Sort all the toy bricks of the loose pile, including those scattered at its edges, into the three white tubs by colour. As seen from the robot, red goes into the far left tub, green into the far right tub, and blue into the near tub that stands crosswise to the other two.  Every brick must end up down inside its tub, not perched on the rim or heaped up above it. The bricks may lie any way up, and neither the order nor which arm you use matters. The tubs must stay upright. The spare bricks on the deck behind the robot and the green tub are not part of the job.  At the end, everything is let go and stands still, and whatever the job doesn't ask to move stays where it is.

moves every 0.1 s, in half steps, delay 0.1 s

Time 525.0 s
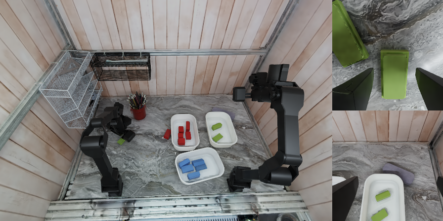C551 R591626379498568573600501502086 L429715372500600500583500445045

L500514500500500500460
L499508498498500501460
L499502498498500501471
L502502499500500500475
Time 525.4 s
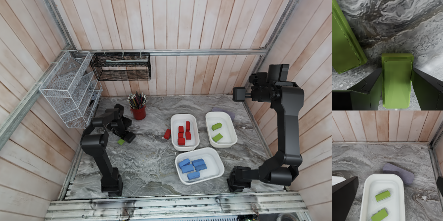C551 R591626379498568573600501502086 L429718372500600500583500445026

L502502499500500500475
L502502499500500500475
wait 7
L504476499
L509452498500504500490
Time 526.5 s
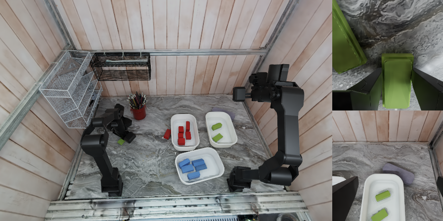C551 R591626379498568573600501502086 L429718372499600501583501445026

L551432501504516499490
L592428502507528500490
L621440503513536497490
L630452502516534498490
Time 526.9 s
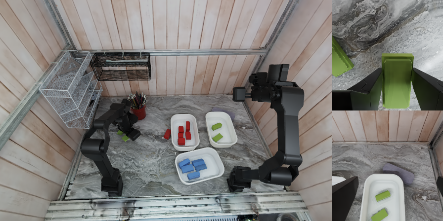C551 R591626379498568573600501502086 L442706372500600503575502434026

L635464503516532495490
L638466503520530493490
L635470503520526490490
L638470503519522488490
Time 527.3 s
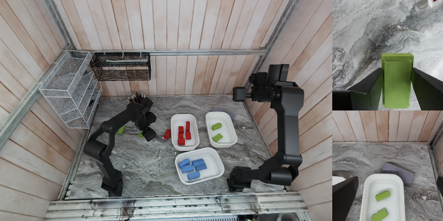C551 R591626379498568573600501502086 L469698372506599514559508420026

L635470503516516485490
L637468501517514482490
L638468503515512481490
L637468501514510479490
